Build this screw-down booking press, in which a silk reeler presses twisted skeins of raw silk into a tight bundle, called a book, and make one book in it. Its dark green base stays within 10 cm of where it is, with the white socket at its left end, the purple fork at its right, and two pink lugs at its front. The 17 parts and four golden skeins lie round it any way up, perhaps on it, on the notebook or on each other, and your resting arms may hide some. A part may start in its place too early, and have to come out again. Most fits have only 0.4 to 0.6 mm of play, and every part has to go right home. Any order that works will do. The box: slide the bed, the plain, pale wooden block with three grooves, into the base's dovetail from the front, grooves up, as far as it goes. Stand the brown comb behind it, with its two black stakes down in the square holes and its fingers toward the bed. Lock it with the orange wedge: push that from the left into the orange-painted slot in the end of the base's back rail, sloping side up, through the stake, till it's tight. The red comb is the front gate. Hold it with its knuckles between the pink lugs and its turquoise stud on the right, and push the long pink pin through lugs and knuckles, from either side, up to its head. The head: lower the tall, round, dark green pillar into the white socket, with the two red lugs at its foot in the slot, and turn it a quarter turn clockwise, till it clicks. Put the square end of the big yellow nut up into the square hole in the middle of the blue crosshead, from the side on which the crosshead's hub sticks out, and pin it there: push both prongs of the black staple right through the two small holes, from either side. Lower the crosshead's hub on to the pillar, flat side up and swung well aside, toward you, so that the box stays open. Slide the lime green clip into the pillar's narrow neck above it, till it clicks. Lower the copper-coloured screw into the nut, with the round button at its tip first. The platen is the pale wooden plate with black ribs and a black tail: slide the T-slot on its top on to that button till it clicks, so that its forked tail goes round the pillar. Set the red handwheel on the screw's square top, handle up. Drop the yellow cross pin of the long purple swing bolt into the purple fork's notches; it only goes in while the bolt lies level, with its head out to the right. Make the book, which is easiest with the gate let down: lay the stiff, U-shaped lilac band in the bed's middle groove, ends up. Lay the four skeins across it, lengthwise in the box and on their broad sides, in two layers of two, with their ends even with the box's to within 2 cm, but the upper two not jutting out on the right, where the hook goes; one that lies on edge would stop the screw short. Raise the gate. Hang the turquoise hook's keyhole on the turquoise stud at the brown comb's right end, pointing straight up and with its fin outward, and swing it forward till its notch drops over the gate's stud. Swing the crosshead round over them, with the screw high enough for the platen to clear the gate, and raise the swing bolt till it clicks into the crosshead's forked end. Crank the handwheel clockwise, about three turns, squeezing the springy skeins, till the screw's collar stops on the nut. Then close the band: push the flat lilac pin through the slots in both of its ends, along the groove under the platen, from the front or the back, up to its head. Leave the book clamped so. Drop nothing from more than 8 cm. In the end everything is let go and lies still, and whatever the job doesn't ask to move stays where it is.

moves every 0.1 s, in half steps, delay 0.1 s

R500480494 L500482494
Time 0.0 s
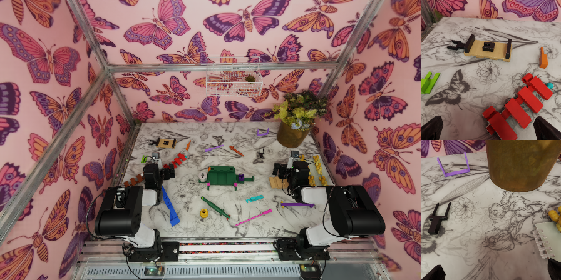C551 R593707374508548587599502490095 L433704378492545589600501508096

R501460488 L501464490
R499422479 L501432480
R496396474500500500500 L502412476
R488390466492498500500 L510410468492500500500
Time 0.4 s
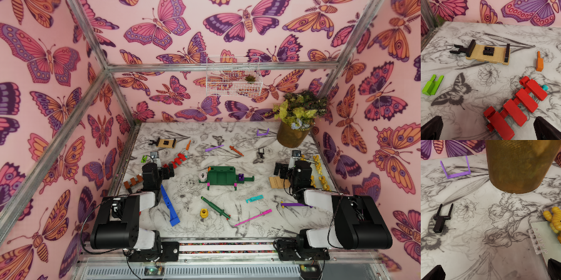C551 R593698371508547588599502490095 L433695375492542590600501508096

R480402456484498500500 L517422459482502499500
R468426438469494500500 L528444447469502498500
R461444426461494500500 L530462438461500498500
R459446417454494501500 L535472428455500499500
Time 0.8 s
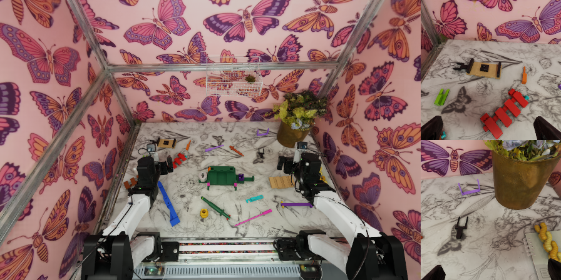C551 R590681367505548587600502494095 L437679372495542590600501505096

R457444410452496500500 L534472422451498500500
R456436404451496500500 L536466414451496500500
R457432396449496499500 L537460410450496502500
R463434395449498497500 L535458404448496501500
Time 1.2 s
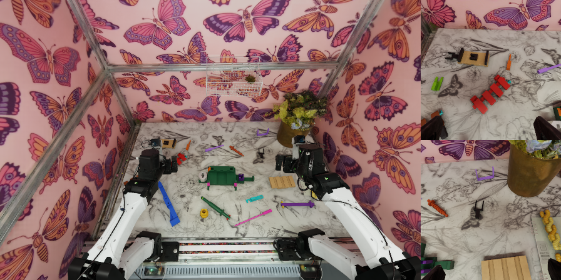C551 R580667357498563578600503501095 L446669364499557582600500501096

R469444397450500495500 L532454399448494503500
R483470413456502495500 L523468409451492504500
R497486431465504493500 L512486421455492505500
R508496446473506493500 L497500433461490507500
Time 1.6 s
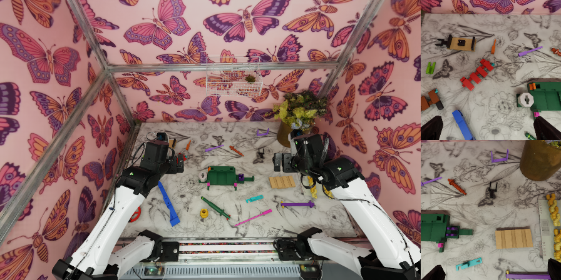C551 R572655346493576565600504505095 L455657353503570571600499497096

R506492460481506495500 L492500444469490507500
R505486472488504497500 L493496457478492507500
R506486483495504497500 L492494465484492506500
R507490489 L493492471488494505500
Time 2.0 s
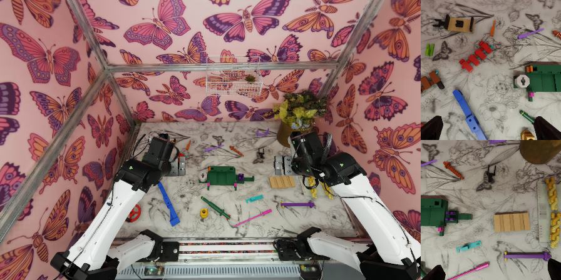C551 R572654341495582556600503504095 L457656347502579561600499498096

R506490493 L494490476491494504500
R505490495 L495488478491494504500
R505488497 L497486481491494504500
R502488499 L497488481491496504500
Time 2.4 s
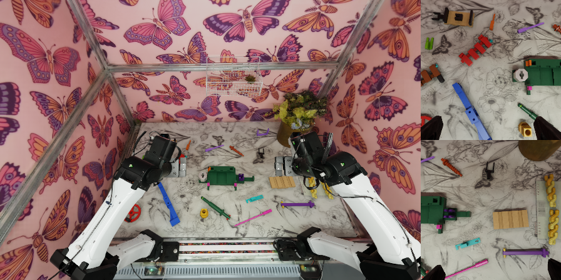C551 R572654340496583555600502504095 L458655344501582557600499498096

R502492499 L492492483493496504500
L489496485495496505500
L490498489497496505500
L490498491499496504500
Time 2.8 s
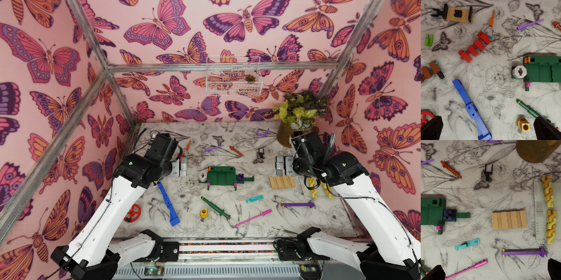C551 R572653340497583556600501503095 L459654343501583555600500499096

L491496494499496504500
L489496493499496504500
L491494494
L495496497
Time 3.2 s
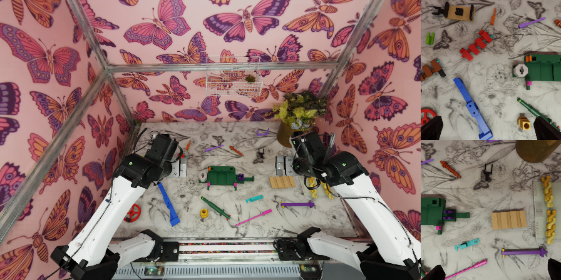C551 R572653339498583556600501503095 L458654342500584555600500499096

L496498499
hold
hold
hold
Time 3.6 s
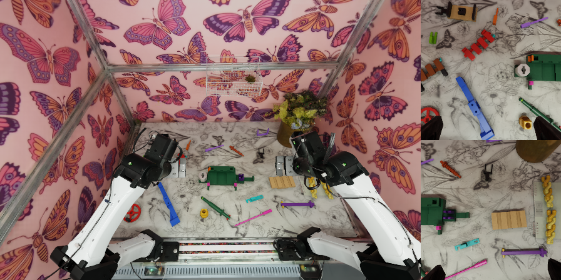C551 R572653339497583556600501503095 L457653342499584554600501500096

hold
R501508502499492498483
R505516505497486497483
R508530508492472492491
R509540513488462489500
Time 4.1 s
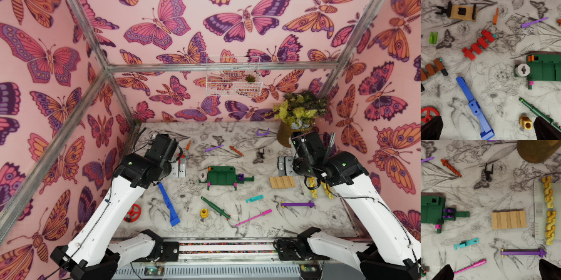C551 R573654340497583555600500505079 L458654342499584554600502500096

R507546514486452488500
R502548517486444488500
R499554518487440486500
R497556520485438486500
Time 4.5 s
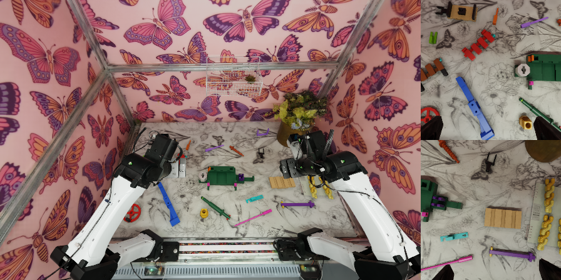C551 R577660341494587548597494522079 L458654342499584554600502500096

R497554518485436486500
R499552518486438488500
R502554517486438488500
R502556515486438488500
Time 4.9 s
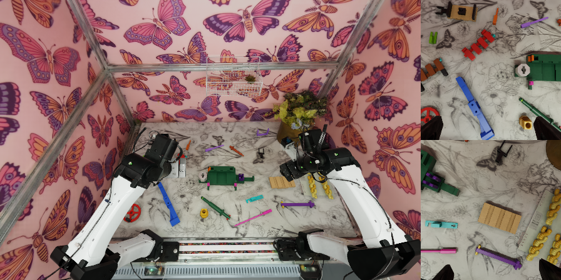C551 R580667344490592539588489547079 L458653342499584554600502500096

R502556515485438488500
R502556515484438490500
R505556514484440490500
R505556512484440490500
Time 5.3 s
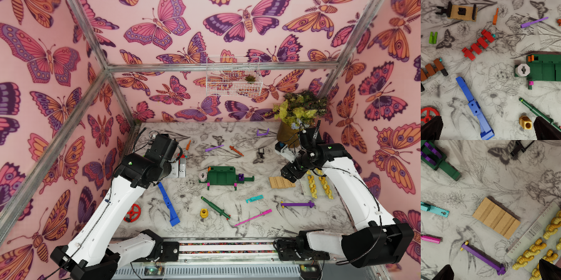C551 R583675347489596527569488571079 L458653342499584554600502500096

R506556510484440490500
R506556508484440490500
R509558506482442489500
R511556507482442489500
